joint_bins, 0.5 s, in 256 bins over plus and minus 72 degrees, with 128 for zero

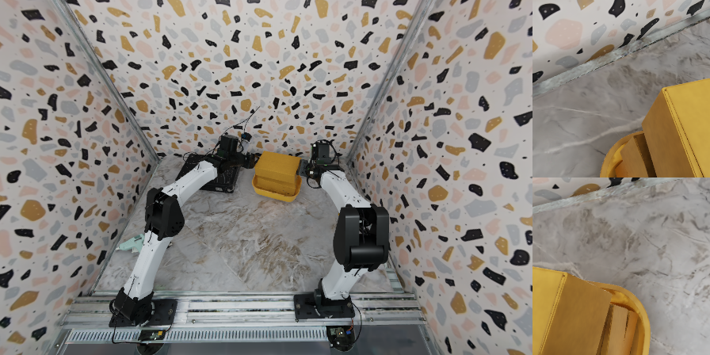R joints 0 101 79 -23 -3 15, 492 -298 183, 71 5 -70, -14 -97 -21, 52. L joints -30 143 133 -22 13 -5, 577 -62 174, 61 -60 -51, -60 -78 19, 52. Camera -62 -91 791, 64 -3 -77, -3 -100 2

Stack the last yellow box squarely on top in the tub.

128 128 126 131 128 128 139 128 128 126 130 128 128 140
